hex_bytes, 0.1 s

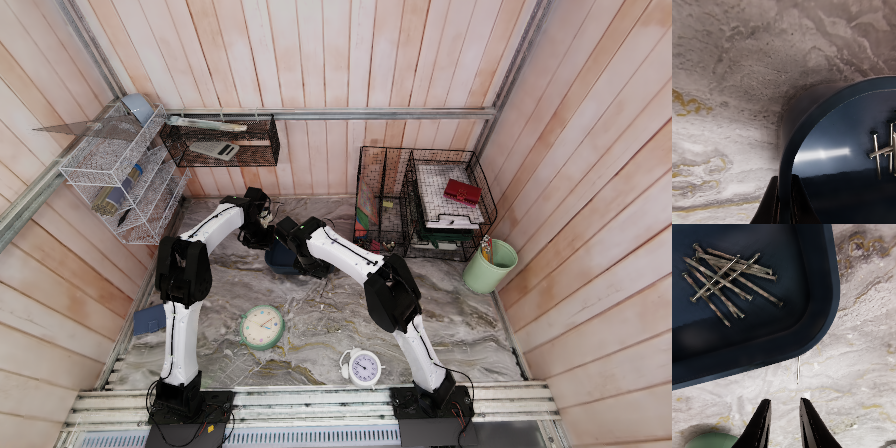R -62 783 453, 8 98 19, 94 -1 -33, 20. L -235 827 577, 18 98 12, 98 -18 -5, 5. Camera 882, 0 77 63, 100 1 0

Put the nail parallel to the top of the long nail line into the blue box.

7BC80F8977E481283EC2E800800800800800800FFF
